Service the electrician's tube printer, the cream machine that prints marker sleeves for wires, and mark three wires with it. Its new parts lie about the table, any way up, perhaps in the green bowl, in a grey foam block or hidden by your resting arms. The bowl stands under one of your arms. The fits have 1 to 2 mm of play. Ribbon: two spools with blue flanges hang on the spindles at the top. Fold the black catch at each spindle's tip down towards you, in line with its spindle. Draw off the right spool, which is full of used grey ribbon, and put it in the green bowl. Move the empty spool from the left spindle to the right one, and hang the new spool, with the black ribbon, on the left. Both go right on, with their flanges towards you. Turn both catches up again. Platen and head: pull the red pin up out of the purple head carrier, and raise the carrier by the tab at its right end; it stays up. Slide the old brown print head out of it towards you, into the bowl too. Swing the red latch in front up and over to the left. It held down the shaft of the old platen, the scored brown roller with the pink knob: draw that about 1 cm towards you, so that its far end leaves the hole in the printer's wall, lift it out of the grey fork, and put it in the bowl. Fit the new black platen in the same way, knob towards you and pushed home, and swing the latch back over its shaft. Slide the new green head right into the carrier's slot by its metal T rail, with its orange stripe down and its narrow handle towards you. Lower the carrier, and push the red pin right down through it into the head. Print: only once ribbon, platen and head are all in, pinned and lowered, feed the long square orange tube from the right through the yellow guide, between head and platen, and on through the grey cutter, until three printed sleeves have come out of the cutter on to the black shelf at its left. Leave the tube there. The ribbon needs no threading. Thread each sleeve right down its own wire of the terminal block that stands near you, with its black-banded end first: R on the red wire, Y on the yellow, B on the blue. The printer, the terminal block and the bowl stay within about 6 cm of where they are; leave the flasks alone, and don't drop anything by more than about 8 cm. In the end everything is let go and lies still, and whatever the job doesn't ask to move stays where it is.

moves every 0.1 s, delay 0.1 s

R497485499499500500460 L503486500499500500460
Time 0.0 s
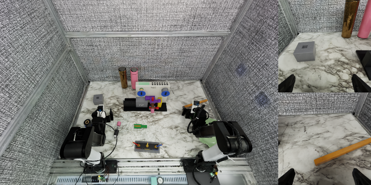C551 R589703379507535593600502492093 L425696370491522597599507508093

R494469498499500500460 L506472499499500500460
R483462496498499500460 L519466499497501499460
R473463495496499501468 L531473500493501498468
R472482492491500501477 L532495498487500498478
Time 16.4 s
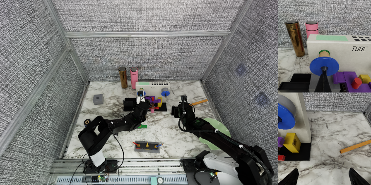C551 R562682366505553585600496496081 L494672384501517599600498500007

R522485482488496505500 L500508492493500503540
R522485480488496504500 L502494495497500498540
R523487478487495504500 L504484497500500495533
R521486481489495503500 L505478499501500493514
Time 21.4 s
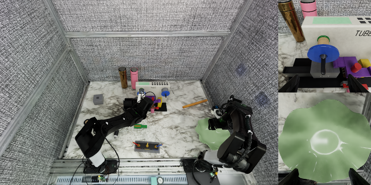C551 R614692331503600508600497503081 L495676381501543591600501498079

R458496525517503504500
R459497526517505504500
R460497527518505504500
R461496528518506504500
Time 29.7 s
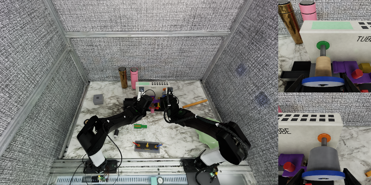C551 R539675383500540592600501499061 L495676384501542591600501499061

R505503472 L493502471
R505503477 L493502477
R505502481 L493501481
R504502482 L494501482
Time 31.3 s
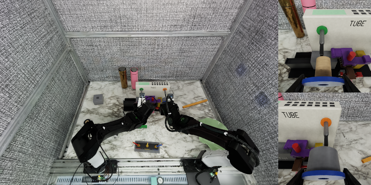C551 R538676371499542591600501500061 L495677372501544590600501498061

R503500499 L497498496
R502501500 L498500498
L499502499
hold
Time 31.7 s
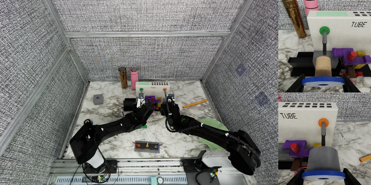C551 R539676370501541591600501498061 L494676371500543590600501500061

hold
hold
R512504493494499500490
R525508487488498500490
R531510483485498500490
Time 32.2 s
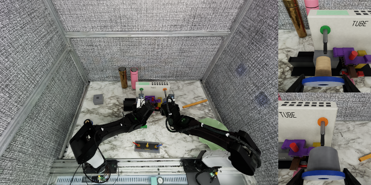C551 R541676369501543590600500498061 L494676371500543590600501500061

R533512481483497500490 L512500491500501498490
R530517478480495499490 L524500482500501497490
R529520476478494499490 L533500474500501496490
R519517481482494499490 L524499483500499496490
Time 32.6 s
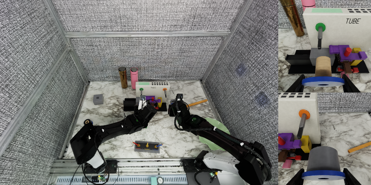C551 R553676365503554584600501496061 L498676367503543590600500497061

R517514481483494499490 L526500493500497496490
R519511481482493500490 L531502498500496496490
R526506480481494500490 L541502498500497496490
R516500485487494501490 L531503496500498497490
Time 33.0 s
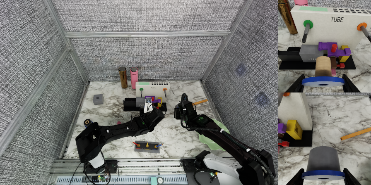C551 R563682359504568573600498496061 L508676362505542590600495497061

R513500483487492501490 L530502501500498497490
R516503481485492501490 L531502507500497496490
R524503480482493501490 L541502511500497495490
R516500484487493501490 L532504507499498497490
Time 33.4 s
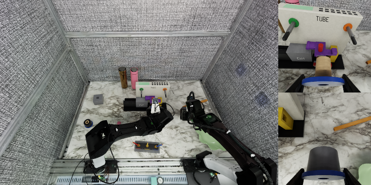C551 R572683355504577563600498497061 L520675362507542591599490497061

R515502482485492502490 L531505505499499498490
R519505478483491502490 L534504505499499498490
R523504479482492502490 L538504506500499497490
R525507477481492502490 L531506513
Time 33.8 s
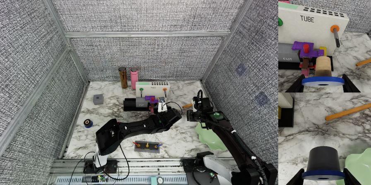C551 R581683350505585552600496497061 L531674364509541591599484498061

R523511475479491503490 L519508521
R522512475480491503490 L512508525499498501490
R522513475480490504490 L508507520
R522513476480490504490 L503509514
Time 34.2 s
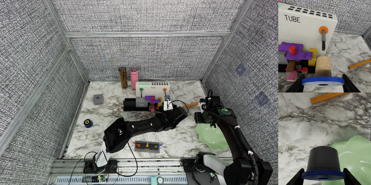C551 R593686343506593536600495497061 L538674367510540591598481498061

R521513477480491505490 L502510508498501503490
R521515477481491505490 L503510506498501503490
R522517477481492505490 L503510506498501503490
R523518477481492505490 L503510506498501503490
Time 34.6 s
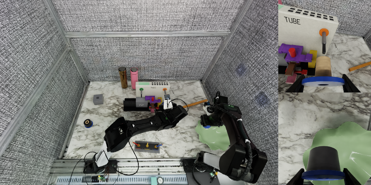C551 R604691337505598517600494500061 L538674369509540591598481499061

R522522478482493505490 L503509506
R522526480483493504490 L501506504
R519525482486494504490 L501503502
R512527489491494503490
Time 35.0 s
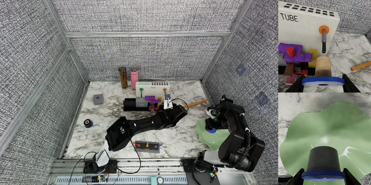C551 R613698331504600501600496503061 L539676370508542590599484499061

R507529495495495503490
R499532494495496504490
R495533493495497505490
R493524492496498505490
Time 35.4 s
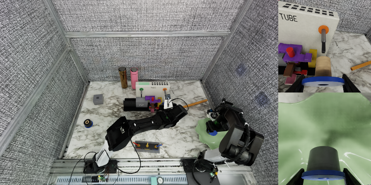C551 R617707330505600496600495507061 L539676370509542590599484498061

R494514494497499505490
R495506496498499505490
R494504495497499505490
R493504493496499506517
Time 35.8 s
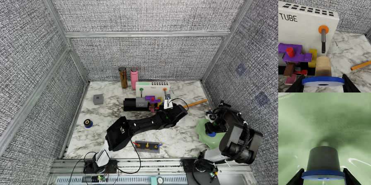C551 R617710330506600496600494507061 L539676370509542590599484498061

R492504493496499506517
R493503493496499506516
R493502494497499505500
R494501497499500504500
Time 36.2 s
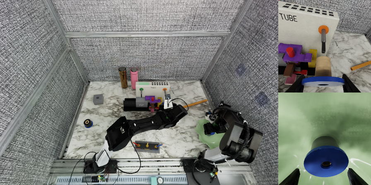C551 R616711329504600494600497508077 L539676370509542590599484498061

R496500499
R498499500
R499499501
hold
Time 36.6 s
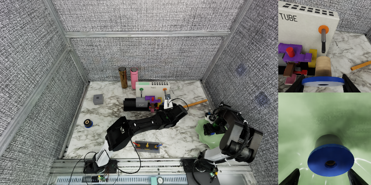C551 R615712328501600493600500508077 L539676370509542590599484498061

hold
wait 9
R500485500
R500473501
R500466500
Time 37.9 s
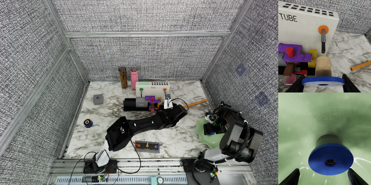C551 R615710329501600493600500508077 L539676370509542590599483498061

R498475496
R495480492
R494483491496500501500
R496482494
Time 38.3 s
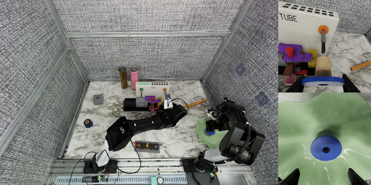C551 R616702330501600495600499508077 L539676370509542590599483498061

R498483495
R497486494
R497487494
R498488495
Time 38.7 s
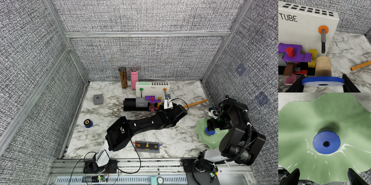C551 R616697330501600494600500508077 L539676370509542590599483498061

R498488496
R498488496
R498491496
R499494496
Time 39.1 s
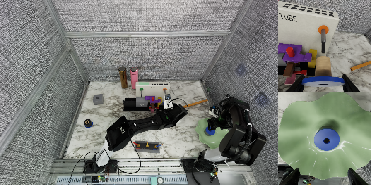C551 R616694330501600493600500508077 L539676370509542590599483498061

R499496496
R499497496
R500497497
R500497497
